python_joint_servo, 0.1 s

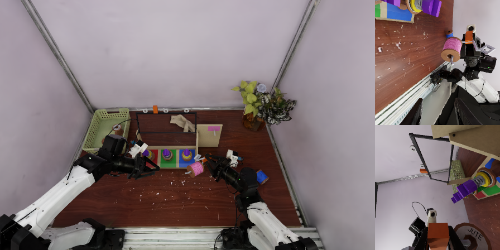R joints 13 52 10 43 -34 101, 267 -149 211, 69 72 -2, -14 10 -98, 20. L joints -24 68 54 -39 49 -43, 208 71 228, 5 -85 -52, -2 -52 85, 40. Camera -112 -68 900, 63 0 -77, -1 -100 -1
right.servo_j([0.233, 0.916, 0.166, 0.755, -0.601, 1.761])
right.gripper.move(0.020)
left.servo_j([-0.419, 1.189, 0.948, -0.676, 0.852, -0.746])
left.gripper.move(0.040)

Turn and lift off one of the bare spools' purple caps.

right.servo_j([0.164, 0.972, 0.134, 0.807, -0.515, 1.748])
right.gripper.move(0.000)
left.servo_j([-0.429, 1.247, 1.070, -0.861, 0.678, -0.641])
